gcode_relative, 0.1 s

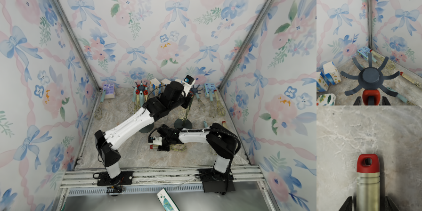R 185 40 20, 2 46 -89, 100 -6 0, 39. L 322 -113 412, 64 -71 -30, -74 -67 1, 26. Camera -130 79 913, 60 -5 -80, -4 -100 3

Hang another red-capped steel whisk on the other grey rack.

T1 G91 G1 X0.0 Y0.0 Z0.0 A0.0 B0.0 C0.0 S34.7
T2 G91 G1 X-0.8 Y-0.4 Z-0.3 A0.0 B0.0 C0.0 S22.4
